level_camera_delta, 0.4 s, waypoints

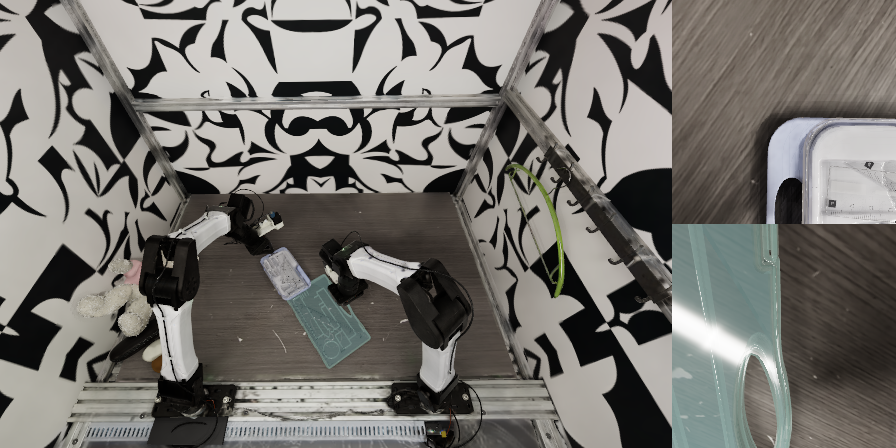R 31 842 377, -1 100 1, 83 0 56, 19. L -233 838 563, 44 88 16, 57 -13 -81, 21. Camera 889, 0 78 62, 100 0 0

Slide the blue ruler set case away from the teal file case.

R501520501499501499499 L500500499500501501499
